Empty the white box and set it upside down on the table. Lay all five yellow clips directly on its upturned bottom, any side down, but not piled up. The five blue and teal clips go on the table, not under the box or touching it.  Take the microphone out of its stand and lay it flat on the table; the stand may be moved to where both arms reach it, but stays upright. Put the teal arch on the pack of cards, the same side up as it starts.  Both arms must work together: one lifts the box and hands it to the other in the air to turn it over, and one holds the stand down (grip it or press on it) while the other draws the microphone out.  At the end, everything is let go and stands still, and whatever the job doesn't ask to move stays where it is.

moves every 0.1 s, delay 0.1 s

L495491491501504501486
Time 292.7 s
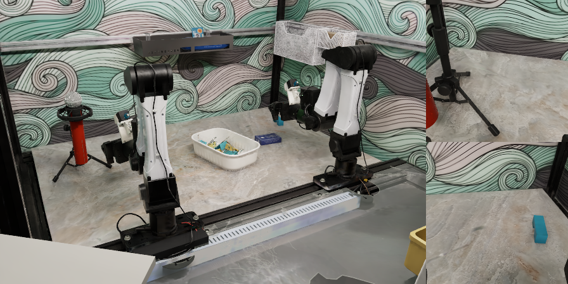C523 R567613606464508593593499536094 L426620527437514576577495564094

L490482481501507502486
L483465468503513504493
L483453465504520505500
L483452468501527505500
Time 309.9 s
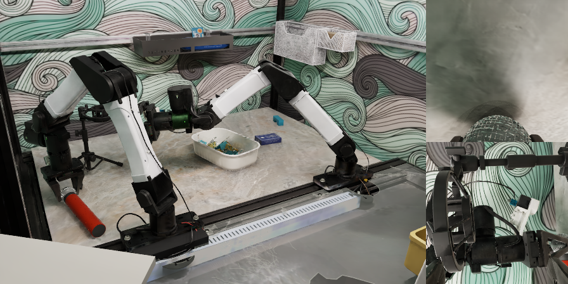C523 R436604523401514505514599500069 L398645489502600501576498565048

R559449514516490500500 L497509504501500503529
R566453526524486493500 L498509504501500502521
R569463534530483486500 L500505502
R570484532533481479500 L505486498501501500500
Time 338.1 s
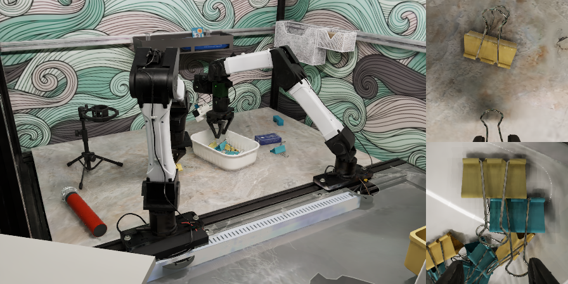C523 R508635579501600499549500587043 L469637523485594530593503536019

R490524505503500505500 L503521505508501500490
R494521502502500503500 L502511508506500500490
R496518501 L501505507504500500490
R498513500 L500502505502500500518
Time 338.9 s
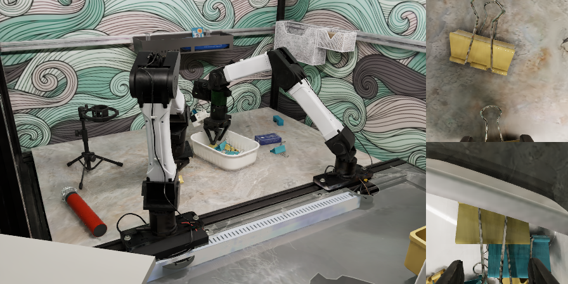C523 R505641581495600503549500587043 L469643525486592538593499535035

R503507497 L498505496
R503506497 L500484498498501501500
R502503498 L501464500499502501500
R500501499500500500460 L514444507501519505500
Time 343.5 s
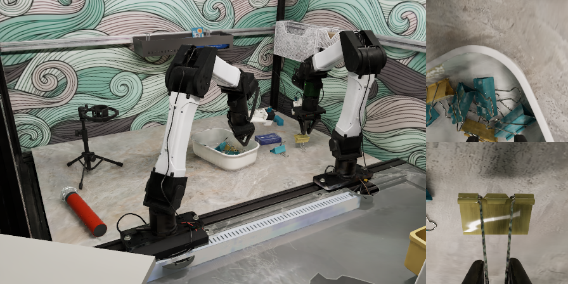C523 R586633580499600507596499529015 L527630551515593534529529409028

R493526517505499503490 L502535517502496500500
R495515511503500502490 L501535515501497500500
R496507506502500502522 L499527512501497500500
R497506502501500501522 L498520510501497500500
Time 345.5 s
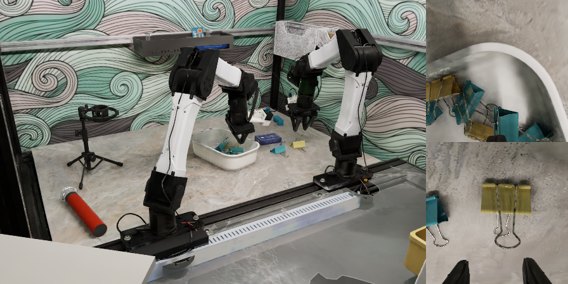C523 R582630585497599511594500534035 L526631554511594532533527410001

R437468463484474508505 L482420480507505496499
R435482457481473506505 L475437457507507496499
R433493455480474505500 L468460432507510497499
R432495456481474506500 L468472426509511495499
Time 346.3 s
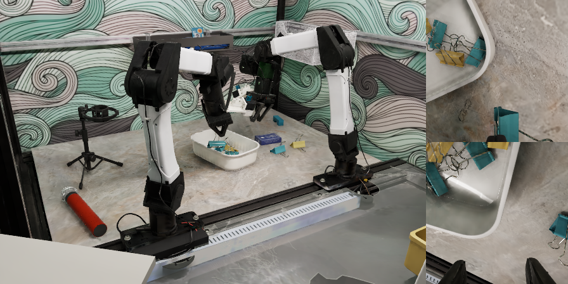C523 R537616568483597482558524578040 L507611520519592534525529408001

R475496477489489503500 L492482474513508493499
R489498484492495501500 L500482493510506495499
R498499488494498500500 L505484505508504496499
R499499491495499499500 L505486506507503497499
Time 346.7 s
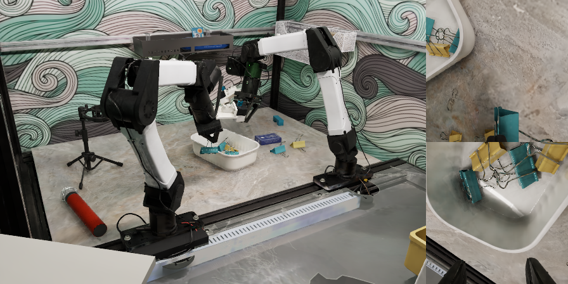C523 R528615564482595474548531582040 L503610509524589538522533408001

R499500492495499500500 L505486506507502497499
R498500492495499500500 L504486506507502497499
R498500493496499500500 L504487506506502497499
R498500495 L503488504505502497499
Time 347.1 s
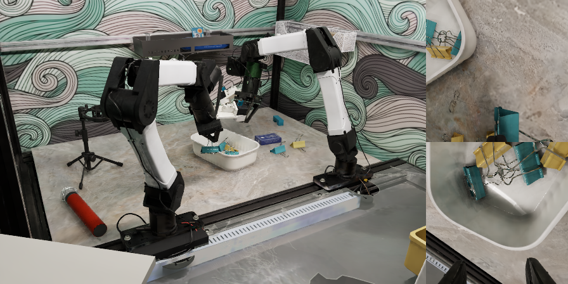C523 R528615562482594472548533581040 L503609510526588539521535409001

R499500497 L502490503504501498499
L501493503
L500495502
L500497502
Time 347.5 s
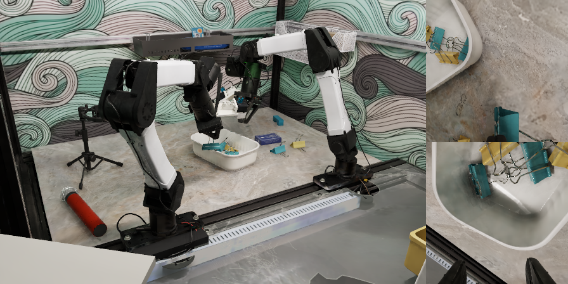C523 R527614561483594470547535581040 L504608510528586542520537409001

L500497501
L500498501
hold
hold
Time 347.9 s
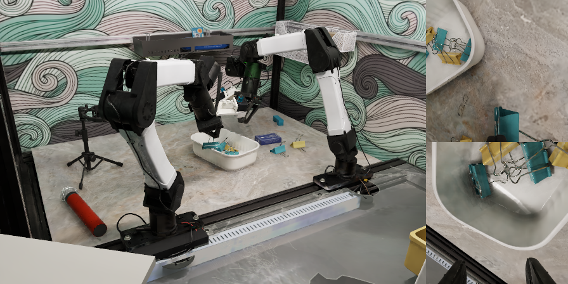C523 R527615561483594470547535581040 L504607511528586543520538410001

hold
R497510495500497507494 L498518495
R494520489500494515494 L495536490
R491529483500492522500 L492559484498500501499
R487525482501491528500 L491572482497500502499
R479517490504493525500 L493566497
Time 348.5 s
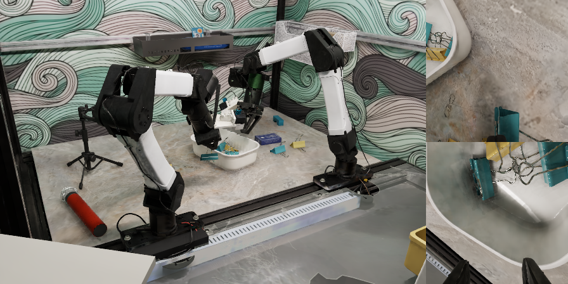C523 R529622557480592465543540581035 L502615508528586542520538410001

R476513495505496519500 L496556511
R475516496505498513500 L499541519504500498499
R480521492503499508500 L502536517504501498499
R484527490501500504500 L503522510503501498499
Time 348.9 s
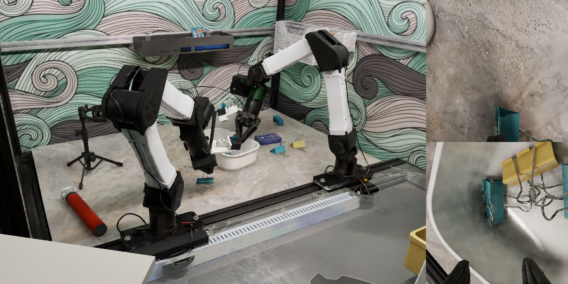C523 R525629553467588465530545584035 L499635507525588539521535409001

R486531491 L503513505
R486531491 L501507501501501499529
R487529491500503502500 L500508497499501500529
R488521494500503502500 L498504493498501501520
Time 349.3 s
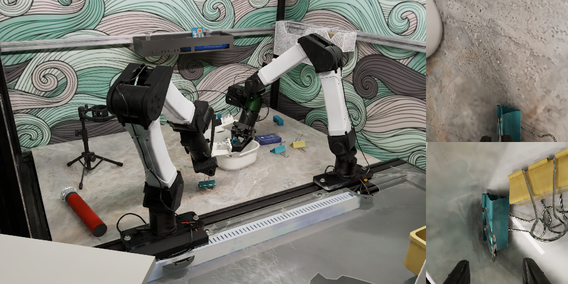C523 R521639549467587464527545585035 L501637511528585544521539410019

R491516497500503502500 L498498492497500501500
R495510499500503502500 L495492486497500501500
R498507499500503501500 L493486481497500501500
R500505498 L490487476
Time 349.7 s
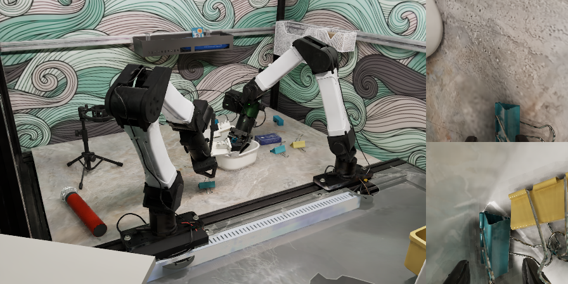C523 R518643548465587465527545585035 L500636510528585544521539410029

R501504498 L487493471496500501500
R502504498499502500466 L486501469495500502500
R502504498499502500466 L486508467493501503500
R502503498500502500486 L487514467492501503500
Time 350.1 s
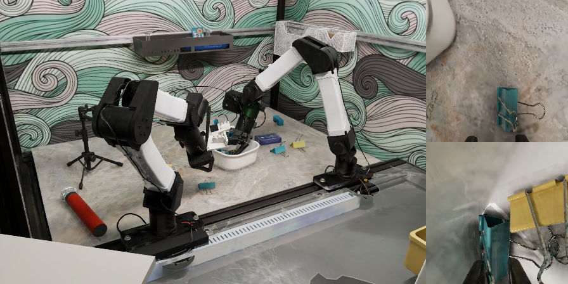C523 R518643548464587466527545585015 L498629506529583548522543412029

R506508505503502497500 L487515470492501503500
R508496509504502497500 L490514474492500503500
R512483513504502498500 L492512478493500502500
R512461515504504498500 L496501495490499501500
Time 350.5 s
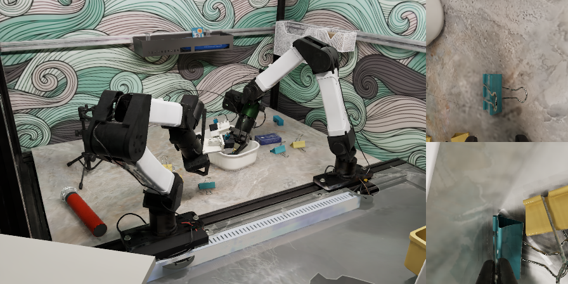C523 R517642547462585462527549583001 L495629500529584547521542412029

R511440515505506499500 L500489511488498499500
R504419512505509502500 L505473534486497497500
R503410508505511502500 L510465548486497495500
R521422505503521499500 L513472555486497494515
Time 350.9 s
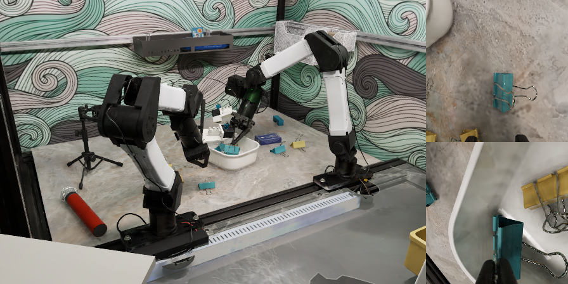C523 R518630550461586466530546583001 L495625504528587541524535409029

R540437504502529496500 L514483556485497494515
R564465505501540495500 L514495556483496494508
R579486508501547494500 L514500557481495494500
R584502512501551495500 L513501555481494493500
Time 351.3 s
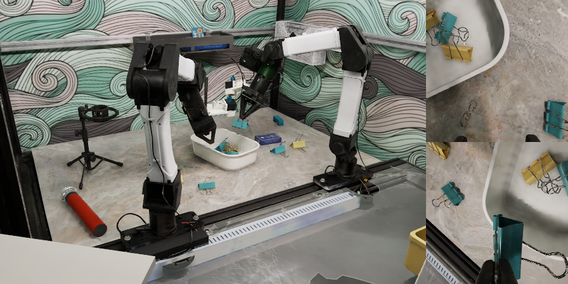C523 R529607550452586482551544574001 L499616531532590532530522407044

R580503516503553496500 L513500553481494493500
R571501517504549497500 L511502540482495494500
R564500515505545498500 L510504529482496495500
R542501512503530498500 L506508506484497497500
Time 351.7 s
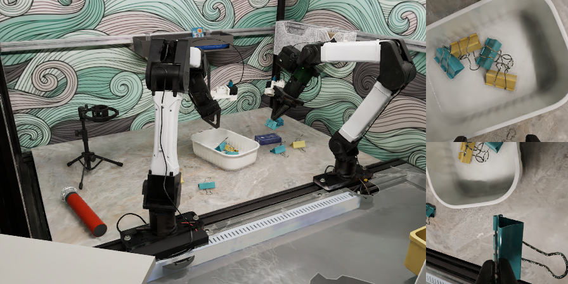C523 R554607553452587507581541541001 L503613555536590525535512407044

R524503508502518497500 L503510492486498498500
R510502507501509498500 L500512483488498499500
R505502506501505498500 L500510485490498499500
R504501505502504499500 L500509489492498500500
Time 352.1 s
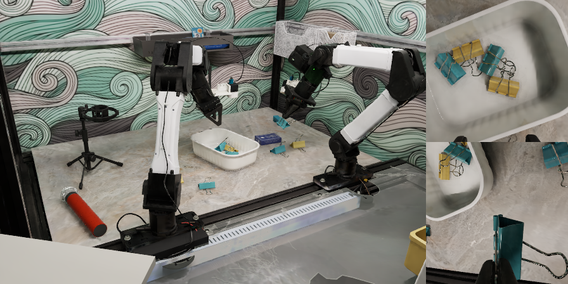C523 R561608554455588516588540526001 L504613557537591520536505407044

R504500504502503499500 L500509490493499500500
R504499504503503500500 L500508492494499500500
R502498503 L500508495495499500500
R501498502 L500506497497500500500
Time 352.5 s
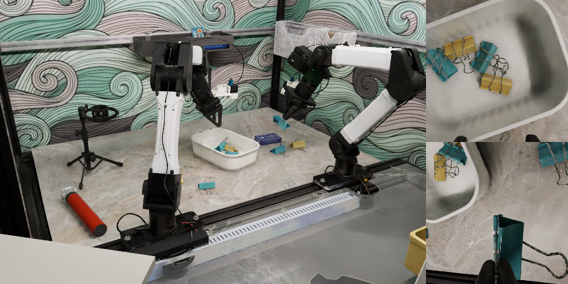C523 R562608554456588517589539524001 L504614555537591516537501407044

R500499502 L500503499
R499499502
R498499501
R498499501
hold
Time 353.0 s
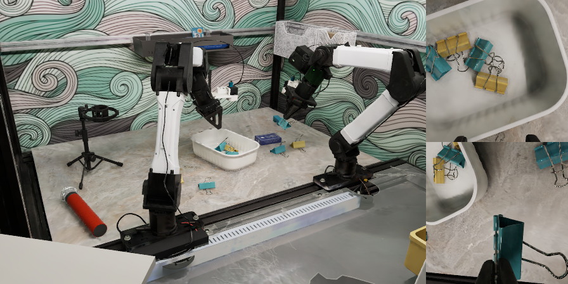C523 R562608555457588519589539523001 L504615554537592514538499407044

hold
hold
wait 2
R506518500 L503513502
R512535500499500499500 L506528503500499500500
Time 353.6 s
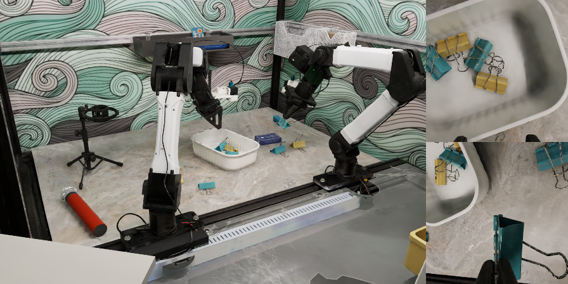C523 R562608555456588519589539524001 L504615554537592514538499407044

R518555500 L512547505
R516560500500497499499 L518560508
R500554500502496501500 L522560512500499500500
R485545501504494503500 L525555514
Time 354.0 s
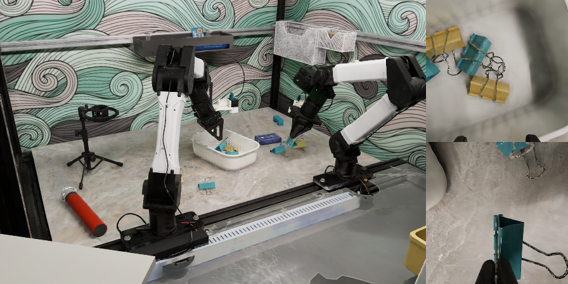C523 R570628554462591517592535517001 L506629554537592512538496408044

R478531504506495505500 L521542514
R480524508506498505499 L516533513503498501500
R486512509505500504500 L511523509503498501500
R490503509504501503499 L507518506502498502500
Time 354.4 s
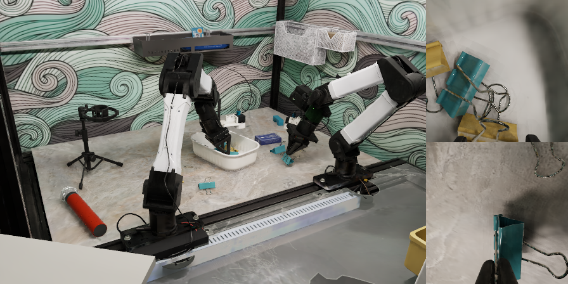C523 R566641552460590515591536522001 L512642557538592512538496408044

R493496508504500503530 L504512503
R495497504502500502530 L502510501
R498499501501500501520 L501509500
L501508499
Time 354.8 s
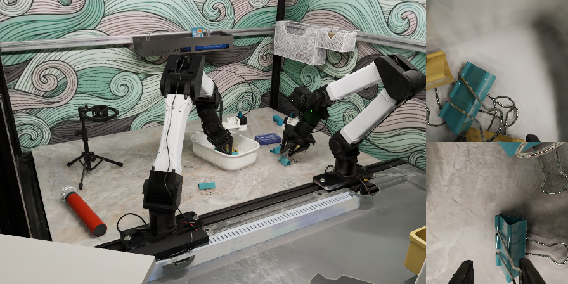C523 R564641554458589518590538522030 L514643559539591514539498408044

L501509498
L501508498
R501489498 L500507498
R503478497 L499506497
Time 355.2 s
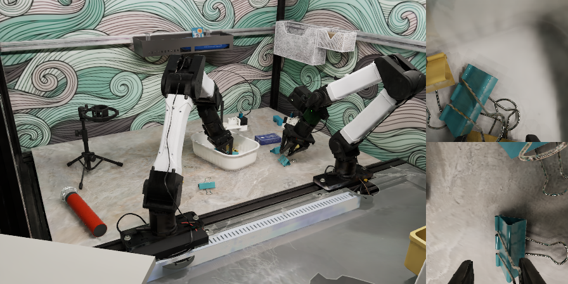C523 R564640554457589519590538523030 L514644559538592514539499408044

R514475488 L498506497498500501460
R523476481 L498506496498500501460
R530485475498499498500 L498505496498500501477
R531494472496498496500 L497505492496500501482
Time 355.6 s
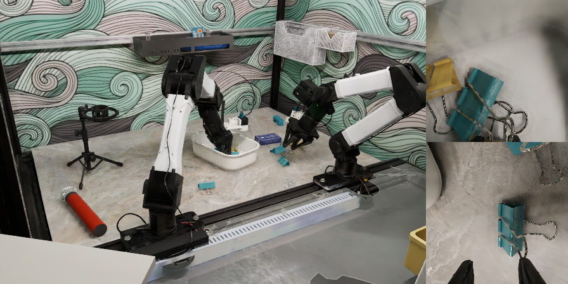C523 R567633552455586523589540523030 L514644561537591517539501408019

R525499474494497496500 L493491492497500501482
R519500476494496496500 L489477492497499500482
R499488484496500494500 L489459494499497500490
R481475491499503493500 L491441496500495499490
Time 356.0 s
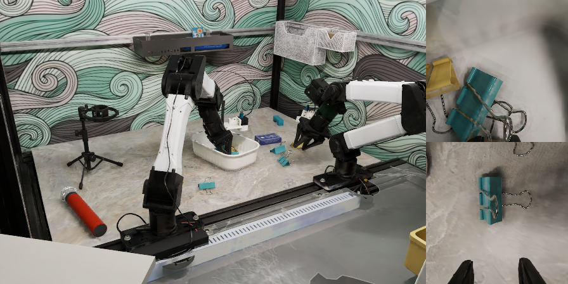C523 R574632547458588523590538522030 L514644560537592515539499408019

R460461501502509491500 L494422506505491497490
R452455513505519489500 L498406517510489496490
R444464521507525488540 L497400520512485495490
R439473524509528489540 L494402518511483496490
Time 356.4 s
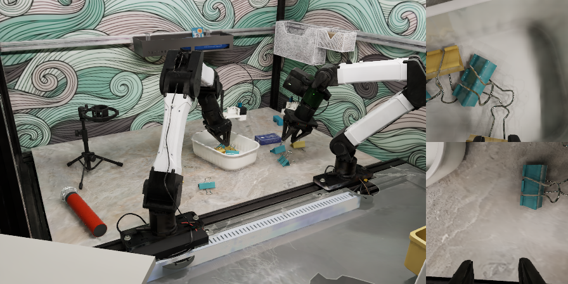C523 R560622543467592520593528525039 L513631559535592515546497411019

R437482525510528489526 L467426514508470497490
R436485523511526489505 L441448512505458498490
R437484521511523490500 L418468511503448498490
R442486519510521489500 L408478514503442499490
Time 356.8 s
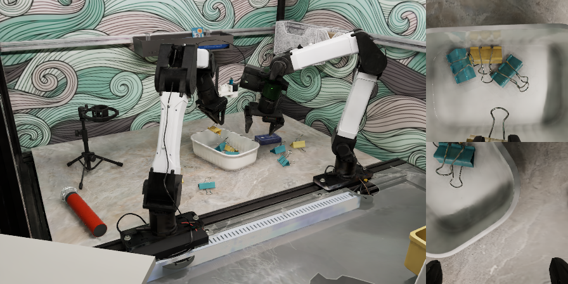C523 R536618548485594531599514507073 L503616563529592527569499428019

R457490516508518488500 L410481518505441499490
R470492513507515487500 L413480520507442500490
R493494509505511489500 L420477520509446500490
R508496506504507490500 L426477518509451501490
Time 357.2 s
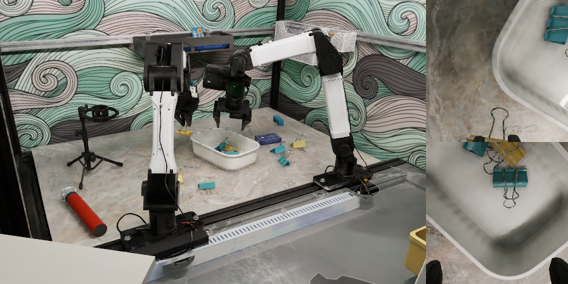C523 R515615552494592538599509492073 L475619565508594532598499478019

R517497504503504491500 L451477515509467501490
R514497504503502493500 L474477514509481501490
R510497504502501494500 L489479513508491501490
R508497504502501495500 L495480513508496501490
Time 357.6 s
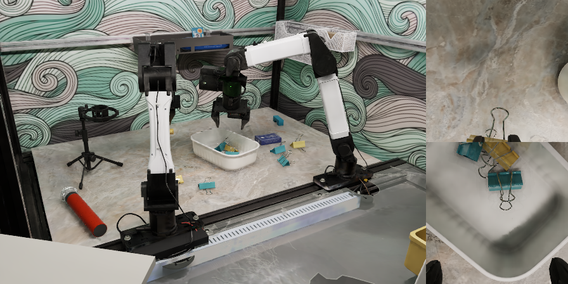C523 R516615552499592539599505488073 L461618566496594534599500511019

R506498503502501496500 L496480513508498501490
R504500503502501497500 L497480513507499501490
R503502502 L497482512507499501490
R501502501 L498487508505500501490
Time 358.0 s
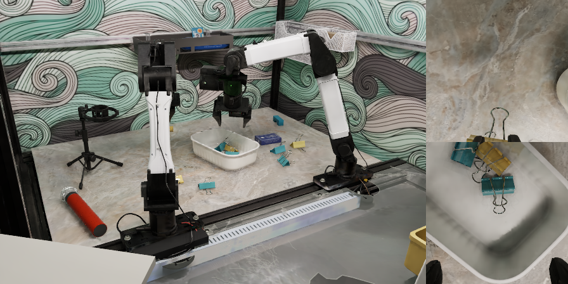C523 R518614553503591541599502488073 L460615568495593537599500514019

L499495503
L500497500
L500497500
L500497500
L500497500
L500497500
L500498500
L500497500
L500498500
L500498499
L500498500
L500498499
L500498499
L500498499
L501498499
L501498499
hold
R502511503499498500500 L494515500
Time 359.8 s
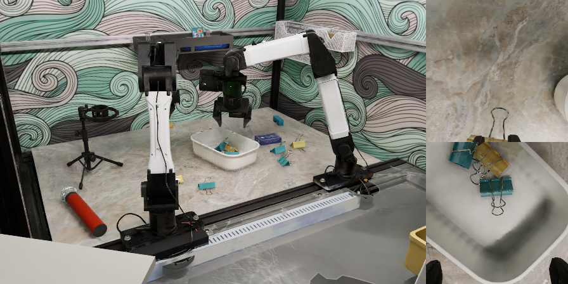C523 R518615553504591541599501487073 L460614569494592539599500514019

R503523507499497500500 L489533500
R507543513499495499500 L485555498
R510555518499493499500 L480567498498499500490
R505555522499494501500 L485563496
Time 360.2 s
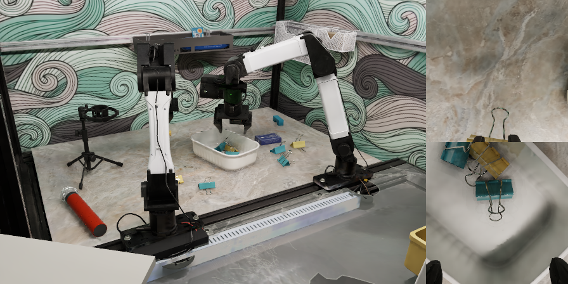C523 R519623555505591541599499489073 L457623567494592539599501514019

R497550523499494503500 L492558495
R491544521499495504500 L499553495
R493546519499496502500 L500547496
R496541515498496501500 L499531502
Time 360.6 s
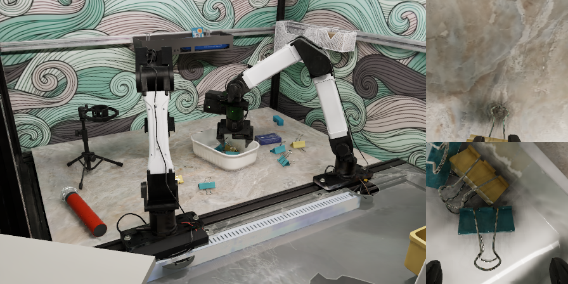C523 R521638562504591541600500491073 L455637564493592539599502515019

R498536512498496501500 L499524502
R499526508498497501500 L499521500498500499518
R500519505498497500500 L500522497496500498518
R501513501498497500500 L500516494495500498516
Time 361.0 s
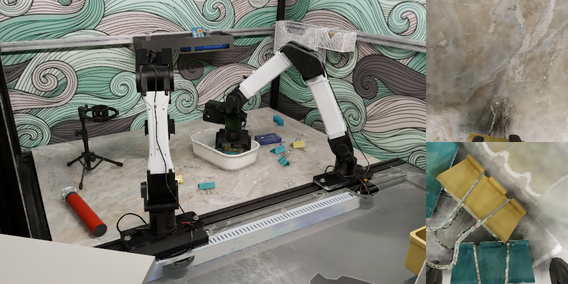C523 R519648566503591541600501492073 L454638566492590543599502515027

R504510499498497499500 L500509493494500498500
R505508498498498498500 L500500493494500498500
R507508498498498498500 L500491494495500498500
R507508498498498498465 L500486496496500498500
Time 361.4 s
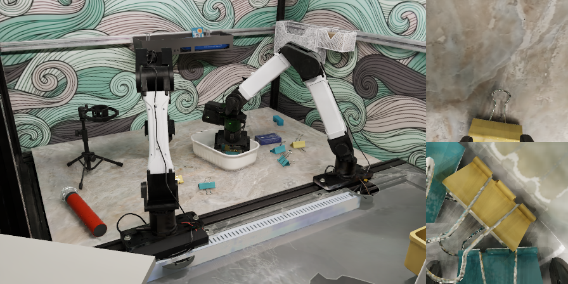C523 R519649567502591541600501493073 L455638565493591541599501515036

R507508498498498498465 L500484496497500499500
R504507498497499499480 L500485496
R505507497497499499490 L500486496
R503493493498499500490 L514473494500495493500
